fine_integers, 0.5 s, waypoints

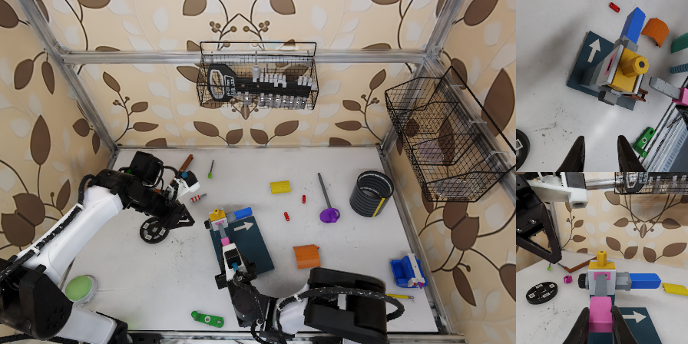R 213 22 181, 93 36 2, 36 -93 -1, 20. L 286 136 200, 11 -52 -85, -72 -63 29, 28. Camera -112 -78 901, 63 3 -78, 2 -100 -2
21330,2192,18130,-19923,-3607,-20328,1952,28562,13637,20044,24482,-9973,4313,2753

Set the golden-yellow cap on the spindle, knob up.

21501,2229,17273,-20082,-3864,-20237,0,27800,13727,19242,24594,-9719,3780,2774
